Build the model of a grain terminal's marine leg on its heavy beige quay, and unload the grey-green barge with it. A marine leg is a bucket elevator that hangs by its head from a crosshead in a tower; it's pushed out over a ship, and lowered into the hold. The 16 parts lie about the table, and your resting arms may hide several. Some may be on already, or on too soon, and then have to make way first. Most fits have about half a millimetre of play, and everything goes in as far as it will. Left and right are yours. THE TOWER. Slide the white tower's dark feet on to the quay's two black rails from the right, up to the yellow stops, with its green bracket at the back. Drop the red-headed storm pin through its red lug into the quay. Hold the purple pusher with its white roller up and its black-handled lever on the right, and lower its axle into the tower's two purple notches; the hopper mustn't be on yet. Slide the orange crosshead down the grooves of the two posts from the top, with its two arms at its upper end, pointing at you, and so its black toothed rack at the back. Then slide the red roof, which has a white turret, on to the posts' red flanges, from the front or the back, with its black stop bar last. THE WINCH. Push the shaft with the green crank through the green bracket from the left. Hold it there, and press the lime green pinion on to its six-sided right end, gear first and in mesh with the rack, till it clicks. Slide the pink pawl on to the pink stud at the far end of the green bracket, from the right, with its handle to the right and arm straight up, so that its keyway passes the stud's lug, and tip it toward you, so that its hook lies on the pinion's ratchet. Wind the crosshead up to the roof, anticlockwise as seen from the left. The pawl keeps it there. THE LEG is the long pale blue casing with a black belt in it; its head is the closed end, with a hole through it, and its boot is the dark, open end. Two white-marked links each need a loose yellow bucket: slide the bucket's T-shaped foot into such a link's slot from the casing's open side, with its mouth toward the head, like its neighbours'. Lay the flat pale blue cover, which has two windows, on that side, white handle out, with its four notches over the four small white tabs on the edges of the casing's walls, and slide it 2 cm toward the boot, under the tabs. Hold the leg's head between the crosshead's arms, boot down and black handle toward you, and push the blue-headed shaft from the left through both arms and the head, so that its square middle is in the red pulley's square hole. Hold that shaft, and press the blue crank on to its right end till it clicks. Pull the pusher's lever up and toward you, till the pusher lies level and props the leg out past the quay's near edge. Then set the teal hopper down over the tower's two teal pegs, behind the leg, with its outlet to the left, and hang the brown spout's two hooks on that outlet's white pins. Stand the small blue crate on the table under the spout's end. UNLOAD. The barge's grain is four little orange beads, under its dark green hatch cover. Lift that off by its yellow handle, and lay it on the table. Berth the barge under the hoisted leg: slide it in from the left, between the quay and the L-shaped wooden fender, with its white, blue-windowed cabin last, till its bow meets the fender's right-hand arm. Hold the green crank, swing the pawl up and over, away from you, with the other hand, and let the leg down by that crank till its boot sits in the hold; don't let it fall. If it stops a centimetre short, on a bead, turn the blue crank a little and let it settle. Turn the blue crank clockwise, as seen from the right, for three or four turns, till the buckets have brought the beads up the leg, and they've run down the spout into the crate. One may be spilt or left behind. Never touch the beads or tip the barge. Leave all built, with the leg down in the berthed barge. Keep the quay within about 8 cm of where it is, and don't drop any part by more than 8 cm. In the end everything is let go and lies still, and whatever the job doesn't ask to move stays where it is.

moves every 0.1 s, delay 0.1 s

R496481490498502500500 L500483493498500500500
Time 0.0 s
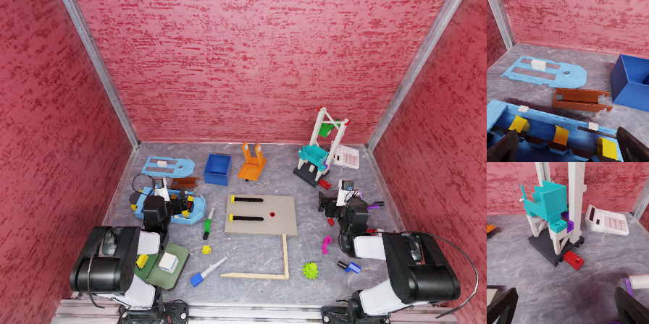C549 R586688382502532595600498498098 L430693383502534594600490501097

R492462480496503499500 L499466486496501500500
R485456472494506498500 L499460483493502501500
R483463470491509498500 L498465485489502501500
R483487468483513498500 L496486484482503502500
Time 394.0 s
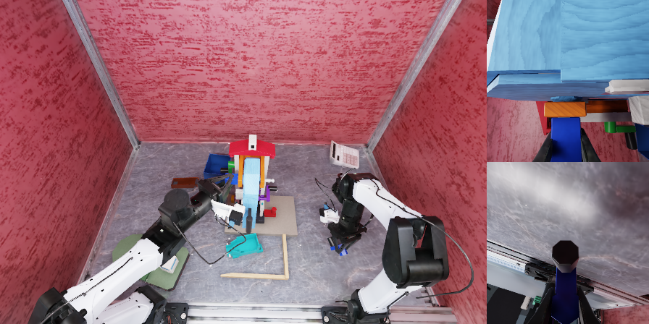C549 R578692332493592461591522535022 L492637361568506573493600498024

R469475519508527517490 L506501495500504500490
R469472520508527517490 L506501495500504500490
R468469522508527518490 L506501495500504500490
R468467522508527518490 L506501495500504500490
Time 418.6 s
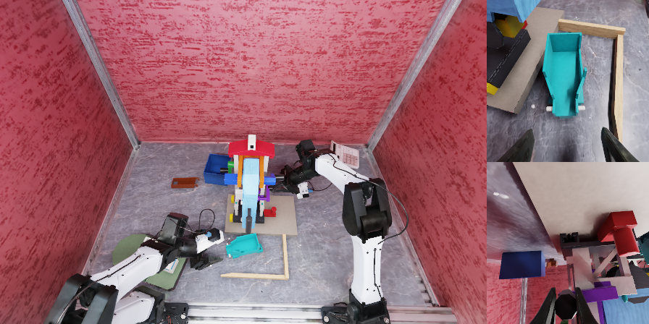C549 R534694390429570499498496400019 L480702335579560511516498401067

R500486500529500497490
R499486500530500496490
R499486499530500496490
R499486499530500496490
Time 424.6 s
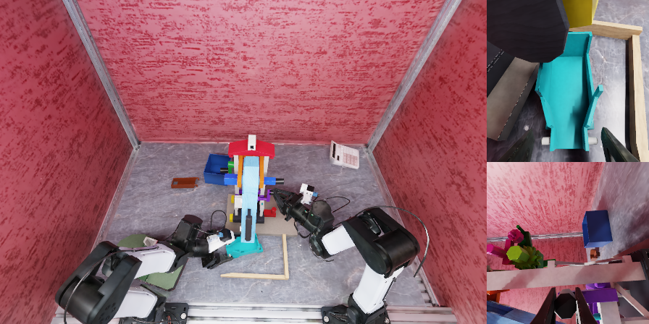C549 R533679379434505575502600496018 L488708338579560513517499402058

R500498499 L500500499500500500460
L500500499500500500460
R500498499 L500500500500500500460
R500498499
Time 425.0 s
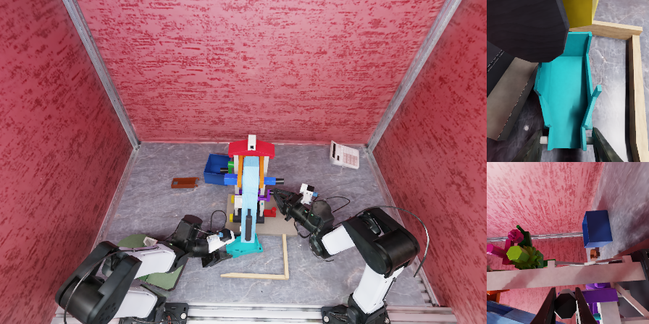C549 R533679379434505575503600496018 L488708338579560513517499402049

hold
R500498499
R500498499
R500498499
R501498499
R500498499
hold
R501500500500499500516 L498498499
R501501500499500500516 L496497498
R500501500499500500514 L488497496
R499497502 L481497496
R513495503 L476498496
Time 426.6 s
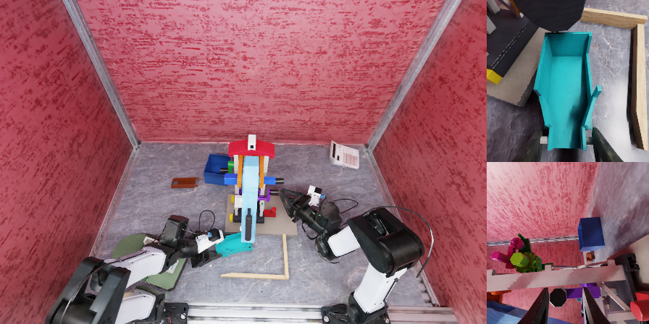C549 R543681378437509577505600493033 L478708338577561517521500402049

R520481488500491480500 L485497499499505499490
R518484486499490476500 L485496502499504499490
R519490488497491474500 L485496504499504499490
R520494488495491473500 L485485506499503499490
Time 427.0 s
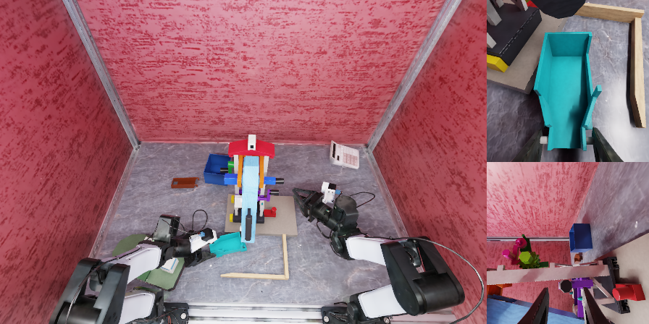C549 R551675375438520576523597494033 L473708339578561515520499402049

R521496486494492473500 L484474508500503499490
R522495485494492474500 L483465512500504498490
R522493484495492475500 L483459515500506497490
R516492486496493481500 L489467508499507496490
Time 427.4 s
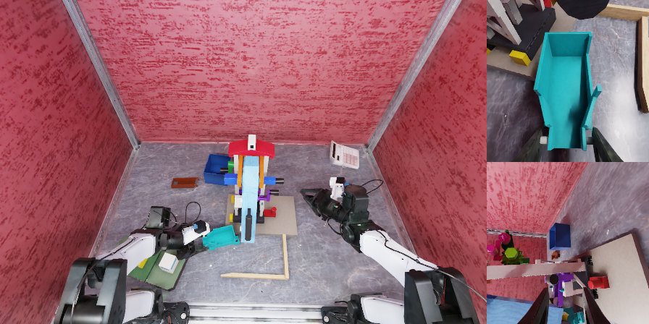C549 R558673373442540571549587491033 L466702344576563516521501402049

R514490487497493484500 L489471508498509496490
R514488488498494485500 L488474509496509495490
R517482490500495484500 L484469518497510495490
R513479494503497488500 L490473512499508494490
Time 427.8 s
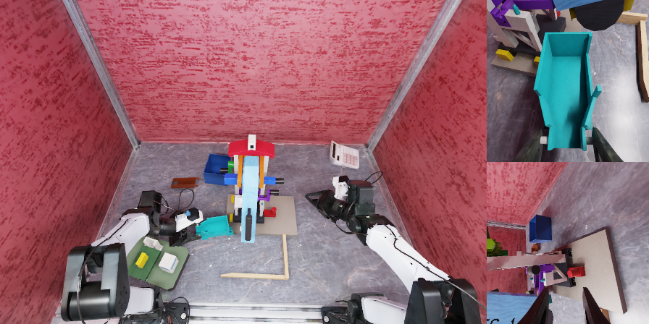C549 R562675370447555565564576488033 L461695352575564512515501401049

R514478494503497488500 L491472510499508494490
R516479493502497487500 L491472509497508493490
R519477494502497485500 L486466519497508493490
R522474493503496482500 L493465526498508492490
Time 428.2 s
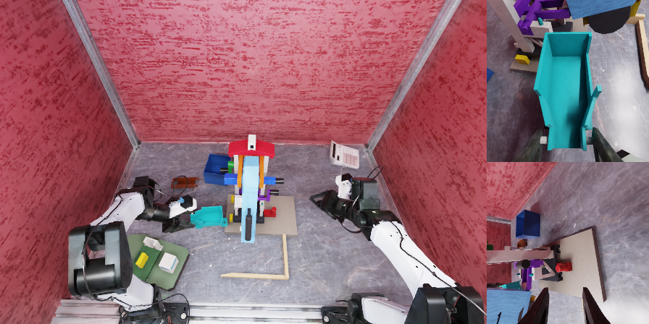C549 R565674368453563562574567489033 L456689360576565508508502400049

R524475491502496480500 L502465525497508491490
R520478491502497483500 L508472515495507491490
R522478489502496481500 L510476510495505491490
R525478487501496479500 L512479505494504491490
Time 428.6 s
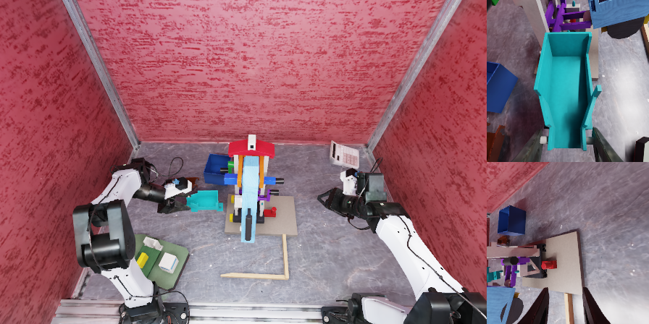C549 R570671367463571559585552491033 L453682371576564504502504400049

R529474487501496476500 L514479507494504491490
R531473487501496475500 L514479510495503491490
R530475487501496476500 L519486506495502491490
R527478486500497478500 L522491501495502492490
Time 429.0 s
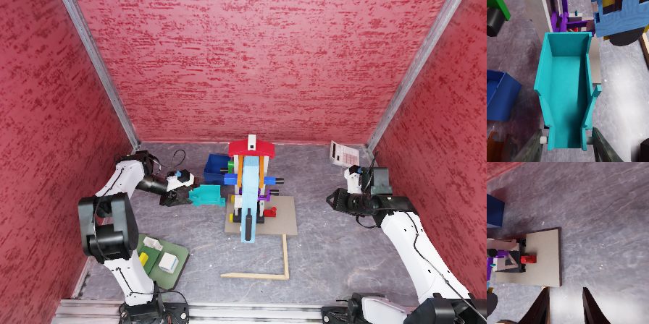C549 R576667364477580556595531495033 L455679375577563500498503400050

R524480488500497481500 L523494498495501492490
R517481491502498487500 L517494500496499492490
R514481493502499490500 L510494500496498493490
R512480494503499491500 L506494498495498493490
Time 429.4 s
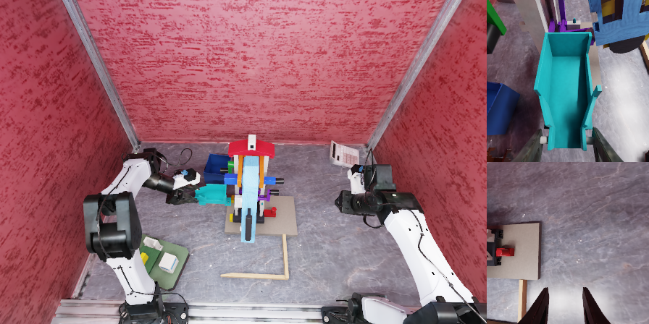C549 R581667361490584553599513499033 L460679376578563498495503400050

R512478495504500492500 L506494497495499493490
R511477496504500492500 L506494496495499493490
R511477495504500492500 L506494496496499493490
R510476496505499492500 L505494496496499494490
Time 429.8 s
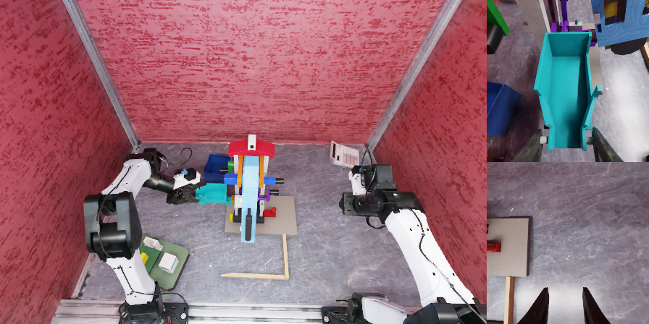C549 R584667360497586551600504500033 L461679376579561499496502400050

R508477497505500495500 L503496496496500495490
R505478497505500497500 L502498497497500497490
R503478499505501499500 L500499498
R501479499505501500500
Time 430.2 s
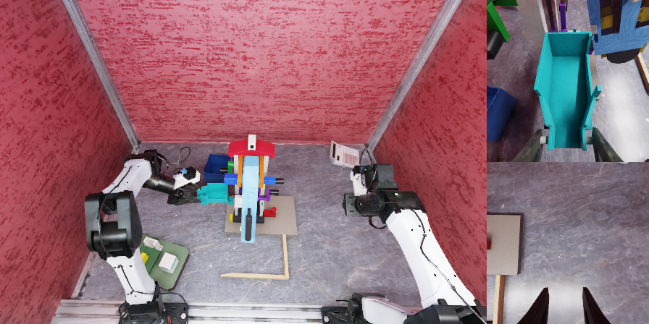C549 R586666359501586550600498501033 L462678375582558497497498400050

R501479499506501501500 L499498501
R500480500506501501500
R500482500505500501500
R499489500503500501500 L499498501
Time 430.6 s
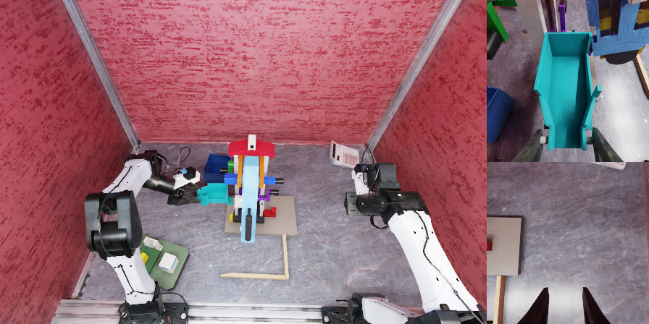C549 R586663359502585553600497501033 L462678375582557496497497400050

R499497500
R499502499
R500502499
hold
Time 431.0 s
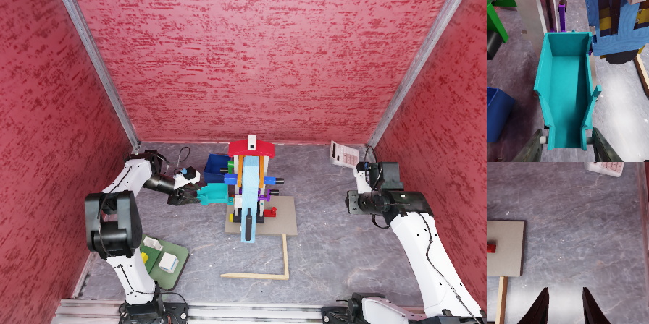C549 R586660359502584555600497501033 L462678375582557496497498400050

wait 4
L502499501501499500490
L503498502501498500490
L506498503
L510498502
L514499501
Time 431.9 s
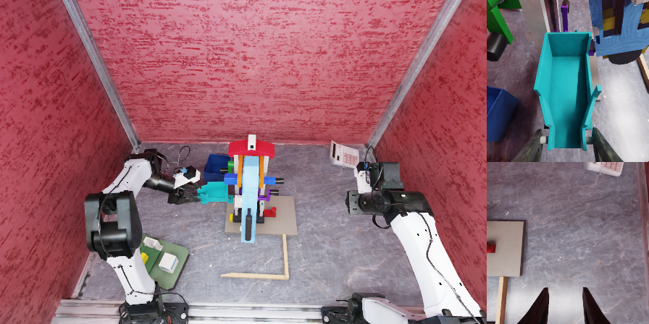C549 R587660359502584554600497500033 L462677376582557498498499400050

L516501500
L518502499
L519503500
L523502500
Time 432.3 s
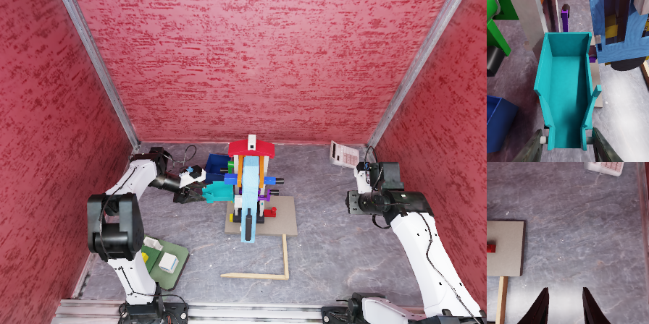C549 R587661358502584554600497500033 L467677377582557497497500400050

L524501501
L525501502
L525501503501497500490
L525502504501497500490
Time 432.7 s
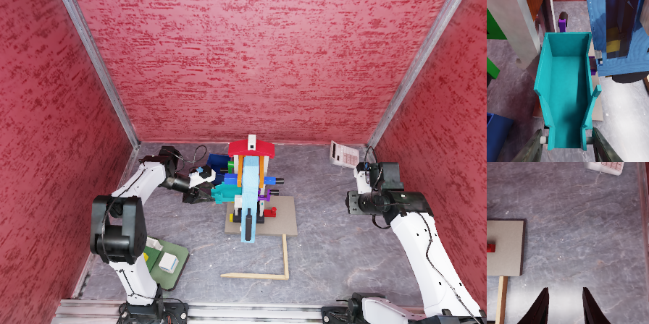C549 R587661358502584554600497500033 L476677376582557496496499400050

L524502504501497500490
L516502504
L514502505501499501490
L512502505501501501490
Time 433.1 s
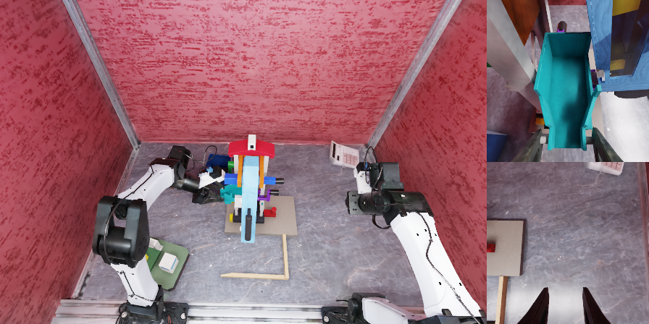C549 R587661358502584554600497500033 L483677376583556496496498400050

L511502505
L512502507502503501490
L512504506501503501490
L512506505500504501490
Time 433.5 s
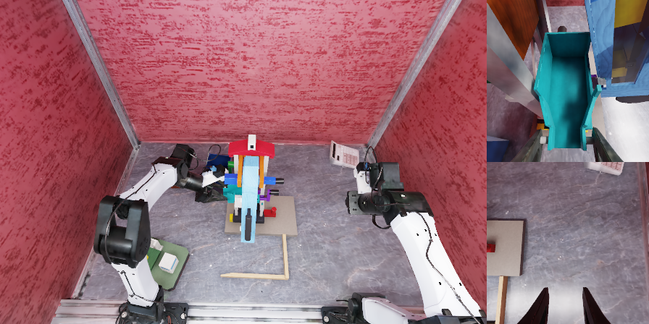C549 R587661358502584554600497500033 L486676377582557495494500400050

L510508504499503501490
L510509504
L510510503
L507509503
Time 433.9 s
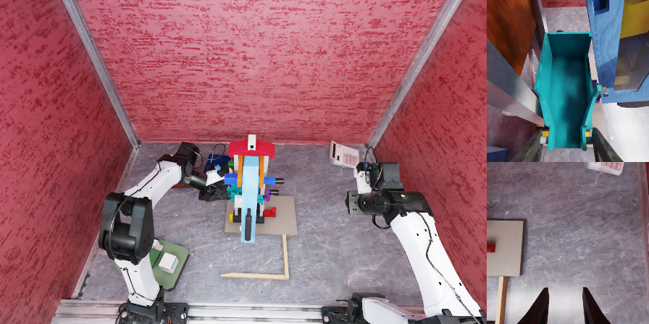C549 R587661358502584554600497500033 L489676377582557492491499400050

L506509504
L503508505
L502509506
L502509506
L502509506
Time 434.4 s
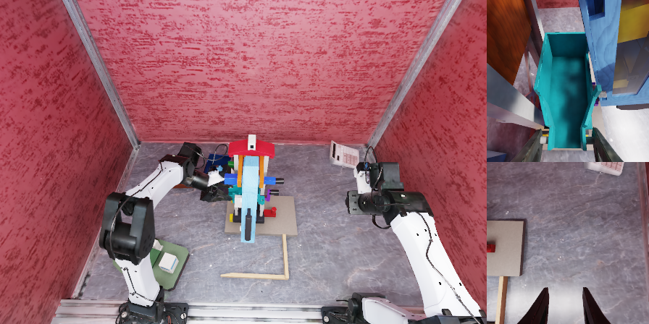C549 R587661358502584554600497500033 L490676376582557492490499400050

L501508504
L501506503
L500503501
L500503500
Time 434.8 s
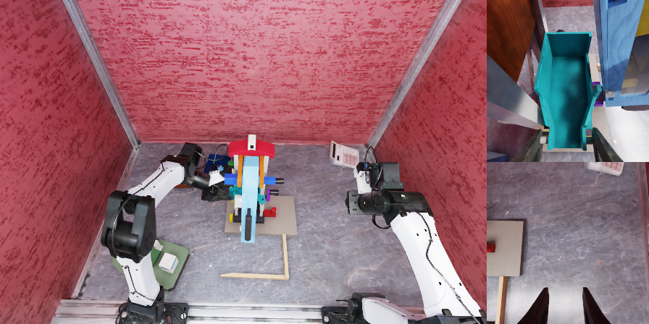C549 R587661358502584554600497500033 L491677378582557492491499400050

L499503500
L499502500
L499502500
L499502499
L499502499
L499502499
hold
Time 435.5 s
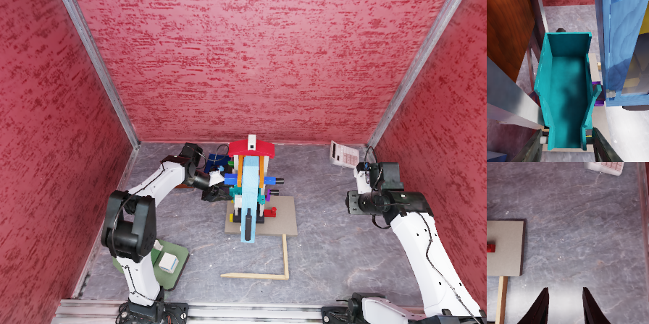C549 R587661358502584554600497500033 L491678378582557492491499400050

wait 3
L500500499500501499490
L501501498
L501501498
hold
L501500500
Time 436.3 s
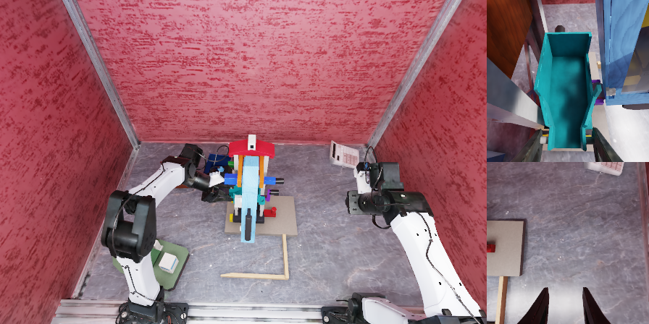C549 R587661358502584554600497500033 L490679377581557492491499400050

L501502500
L501503500
L501504500
L501504500
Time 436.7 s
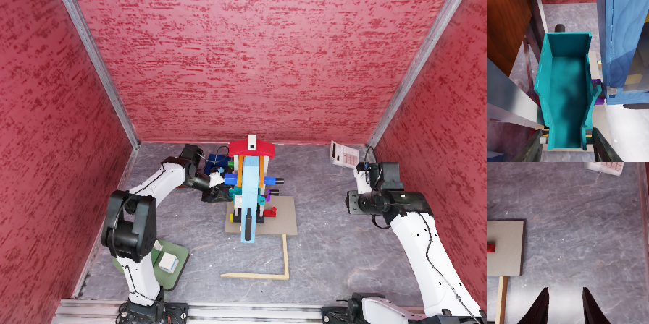C549 R587661358502584554600497500033 L490679377581557492491499400050

L501504500
L501505500
L501507500
L501507501
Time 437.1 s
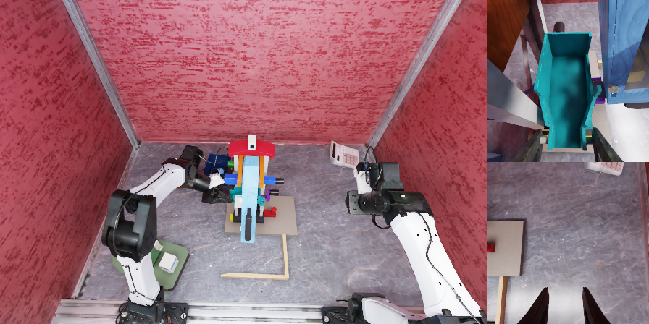C549 R587661358502584554600497500033 L491681377582557492491499400050

L500505501
L500502501
hold
hold
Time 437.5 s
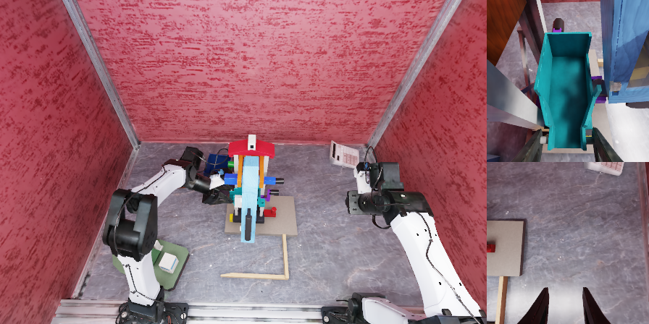C549 R587661358502584554600497500033 L491682377582557492491499400050

L500501501500501500514
L500501501500501500510
L500501501500501500509
hold
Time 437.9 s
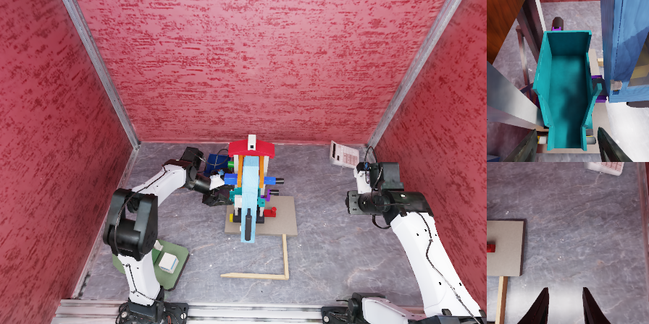C549 R587661358502584554600497500033 L491683377582557491490499401060

L501497500
L501497500
L500497500
L500497501
L489489501
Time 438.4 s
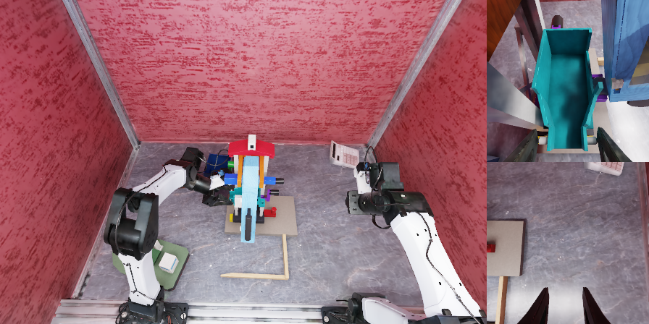C549 R587661358502584554600497500033 L491683378582557491490499401059

L479483500
L468484502500499501500
L460488504
L459501508498498503500
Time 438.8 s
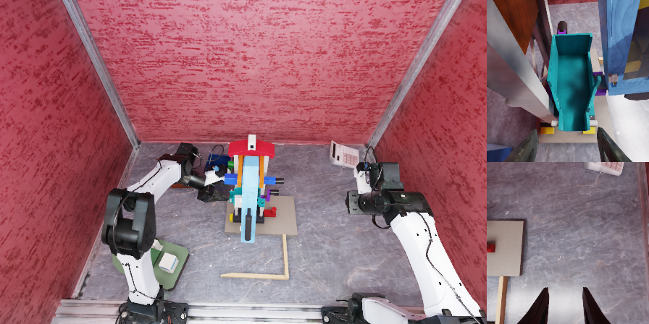C549 R587661358502584554600497500033 L485678380582557493490501400059

L462513511497498504500
L464522512496498505500
L464525513496498507500
L462524515497497508500
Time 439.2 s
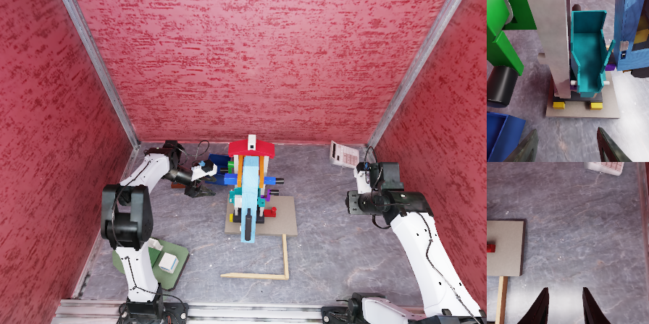C549 R587661358502584554600497500033 L474680385581558495494500400059

L462523516498497508500
L461524516498497509500
L461525516497497509500
L461525515497497509500
